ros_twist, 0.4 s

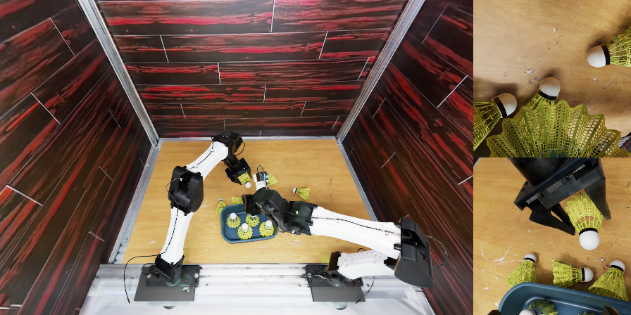R 239 0 211, 69 43 -58, 34 -90 -27, 64. L 375 21 118, -17 -47 -87, 39 -84 38, 51. Camera -118 45 884, 63 2 -77, 0 -100 -2

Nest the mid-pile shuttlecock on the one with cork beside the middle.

right_twist: {linear: {x: 0.058, y: -0.059, z: -0.159}, angular: {x: 0.54, y: -0.24, z: -0.52}}
right_gripper: {position: 0.064}
left_twist: {linear: {x: 0.005, y: 0.004, z: 0.007}, angular: {x: -0.07, y: 0.13, z: 0.13}}
left_gripper: {position: 0.046}
